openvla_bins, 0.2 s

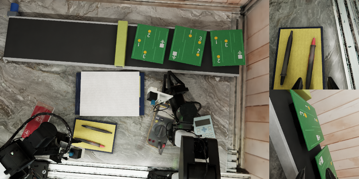R 132 -55 901, -27 -92 29, 35 -37 -86, 29. L -217 217 872, 65 18 73, -16 98 -10, 34. Camera 981, -1 -11 -99

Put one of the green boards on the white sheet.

127 127 129 128 132 125 78 130 130 128 127 127 132 93
